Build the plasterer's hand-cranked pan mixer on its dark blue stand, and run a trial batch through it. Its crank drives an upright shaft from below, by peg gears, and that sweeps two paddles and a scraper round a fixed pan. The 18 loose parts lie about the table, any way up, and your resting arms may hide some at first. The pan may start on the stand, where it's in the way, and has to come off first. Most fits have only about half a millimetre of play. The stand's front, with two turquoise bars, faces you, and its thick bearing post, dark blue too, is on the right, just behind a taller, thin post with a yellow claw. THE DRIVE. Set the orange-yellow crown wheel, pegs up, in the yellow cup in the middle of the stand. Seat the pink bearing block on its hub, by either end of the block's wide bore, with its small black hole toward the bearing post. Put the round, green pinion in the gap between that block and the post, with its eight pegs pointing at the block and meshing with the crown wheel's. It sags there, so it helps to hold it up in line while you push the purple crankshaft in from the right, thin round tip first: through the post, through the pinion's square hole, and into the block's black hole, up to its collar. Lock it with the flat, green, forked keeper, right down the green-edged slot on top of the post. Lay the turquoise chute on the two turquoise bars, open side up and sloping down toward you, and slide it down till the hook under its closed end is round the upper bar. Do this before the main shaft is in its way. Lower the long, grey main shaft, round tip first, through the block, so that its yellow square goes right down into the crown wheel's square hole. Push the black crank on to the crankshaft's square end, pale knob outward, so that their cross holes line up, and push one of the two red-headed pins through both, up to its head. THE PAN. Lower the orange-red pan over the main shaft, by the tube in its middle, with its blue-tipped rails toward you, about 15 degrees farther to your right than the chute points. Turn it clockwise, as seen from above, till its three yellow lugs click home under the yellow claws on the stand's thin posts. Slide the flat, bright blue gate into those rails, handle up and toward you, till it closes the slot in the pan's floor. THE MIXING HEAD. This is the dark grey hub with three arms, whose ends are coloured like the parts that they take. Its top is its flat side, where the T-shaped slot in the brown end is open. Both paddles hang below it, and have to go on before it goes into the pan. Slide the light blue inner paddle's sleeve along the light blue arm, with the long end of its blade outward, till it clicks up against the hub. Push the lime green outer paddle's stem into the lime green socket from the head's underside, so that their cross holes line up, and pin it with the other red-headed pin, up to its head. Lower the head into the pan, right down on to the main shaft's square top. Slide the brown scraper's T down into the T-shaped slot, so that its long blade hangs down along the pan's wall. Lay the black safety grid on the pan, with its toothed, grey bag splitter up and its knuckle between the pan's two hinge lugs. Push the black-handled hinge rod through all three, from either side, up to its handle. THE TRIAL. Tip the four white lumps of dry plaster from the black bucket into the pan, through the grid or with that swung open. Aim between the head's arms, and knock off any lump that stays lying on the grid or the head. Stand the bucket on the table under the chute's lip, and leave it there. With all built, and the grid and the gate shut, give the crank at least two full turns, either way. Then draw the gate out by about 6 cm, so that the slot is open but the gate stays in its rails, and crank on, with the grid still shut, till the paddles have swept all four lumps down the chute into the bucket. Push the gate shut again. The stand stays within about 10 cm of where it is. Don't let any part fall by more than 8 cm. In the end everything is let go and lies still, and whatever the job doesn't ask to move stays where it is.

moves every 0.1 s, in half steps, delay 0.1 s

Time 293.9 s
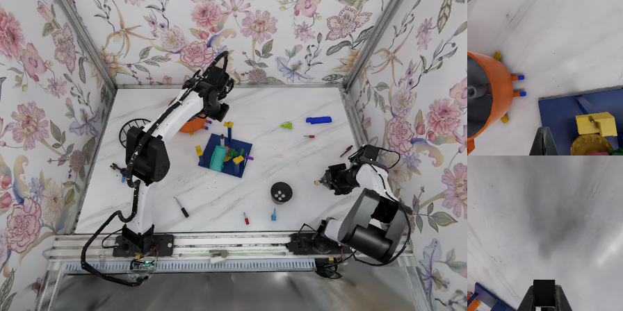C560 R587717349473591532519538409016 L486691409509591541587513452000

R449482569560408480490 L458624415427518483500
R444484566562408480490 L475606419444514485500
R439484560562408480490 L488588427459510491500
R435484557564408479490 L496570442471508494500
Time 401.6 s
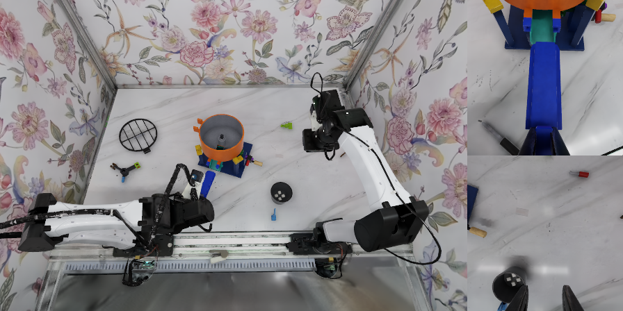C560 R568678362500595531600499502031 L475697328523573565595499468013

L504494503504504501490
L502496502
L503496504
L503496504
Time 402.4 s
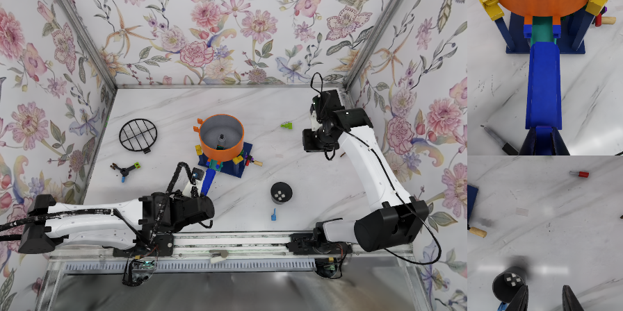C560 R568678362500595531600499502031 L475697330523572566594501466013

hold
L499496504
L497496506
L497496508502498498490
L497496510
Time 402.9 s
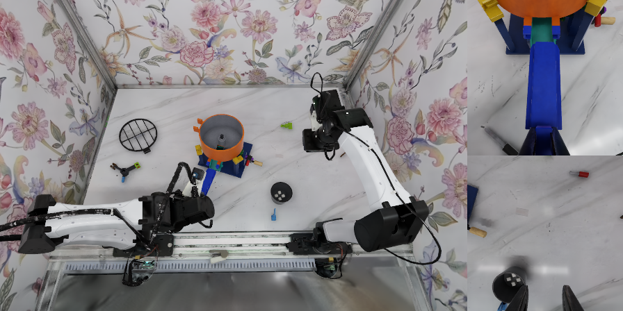C560 R568678362500595531600499502031 L475696330523572566594502466013

L497498508
L497500506
hold
hold
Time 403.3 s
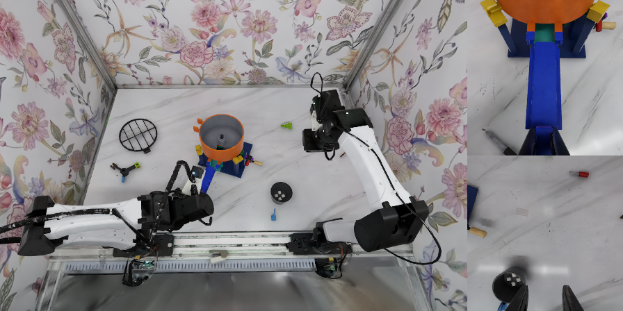C560 R568678362500595531600499502031 L475696331523571567594501467013

hold
hold
L498504500
L500504498
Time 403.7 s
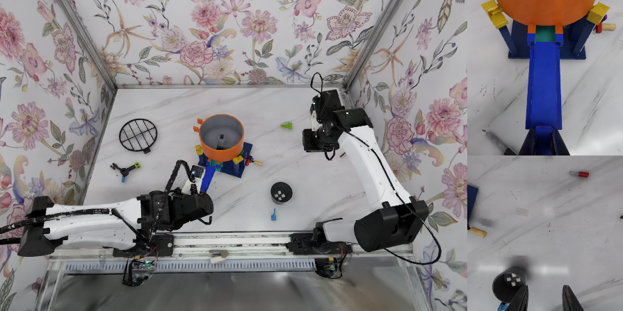C560 R568678362500595531600499502031 L475695332523570567594501467013

L500506498
L500506498
L500506498
L500506498
L500506498
L500506498
L498506498
L498506498
L498504498
hold
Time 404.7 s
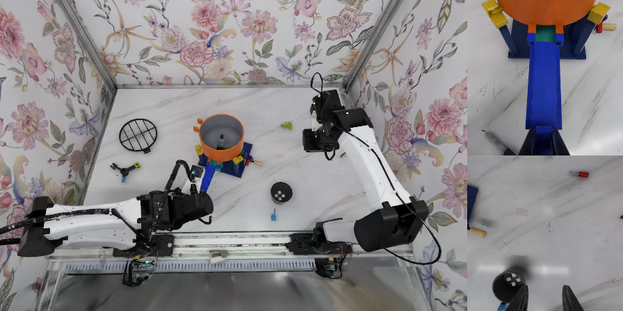C560 R568678362500595531600499502031 L475696332523571567594501467013

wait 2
L500500502
L501500506
L503500508
L505500509
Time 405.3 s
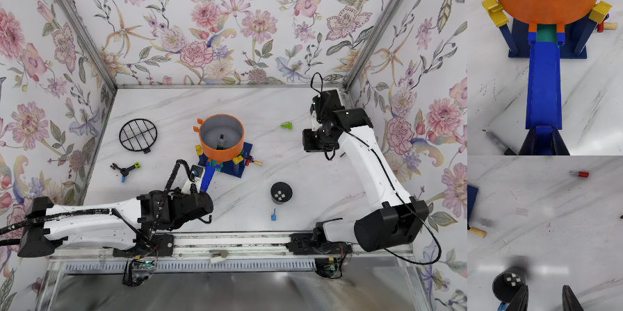C560 R568678362500595531600499502031 L475696332522571567595501468013

L507500509
L508500511
L510500511
L510498513501500496490
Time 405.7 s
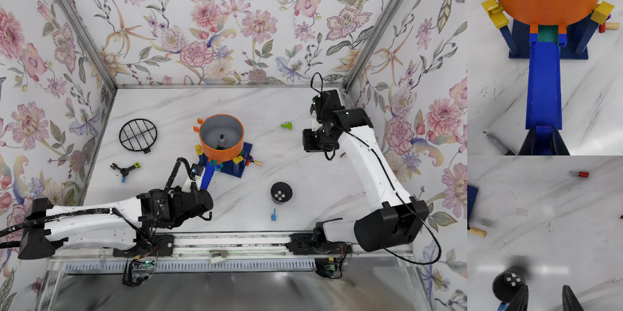C560 R568678362500595531600499502031 L474696333522572566594501467013

L500500500500500500490
L500500500
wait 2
L501500496
L503500494502500498490
L503498492
L503498490501500496490
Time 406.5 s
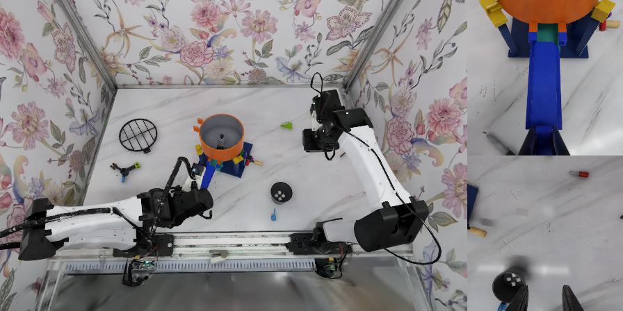C560 R568678362500595531600499502031 L475697333522572565594501466013

L501496494
L497496496
L498496498
L496496499
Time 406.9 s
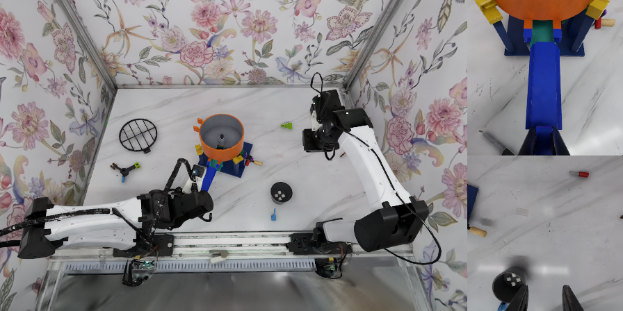C560 R568678362500595531600499502031 L475697332524572565594500465013

L496496501
L496496501
L494498501
L494498501
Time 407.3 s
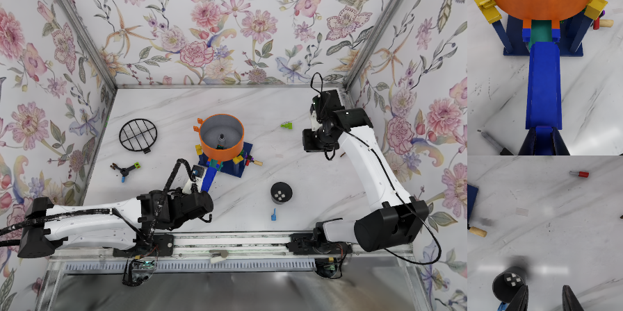C560 R568678362500595531600499502031 L476697331525572565594499466013

L494498503
L496500503
hold
hold
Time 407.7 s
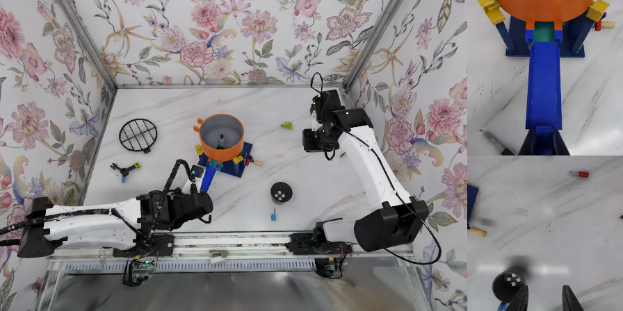C560 R568678362500595531600499502031 L475696332524571566594499467013

hold
L501500504
L499500508
L502500512500498500490
L506500511
L510500511
L512500513
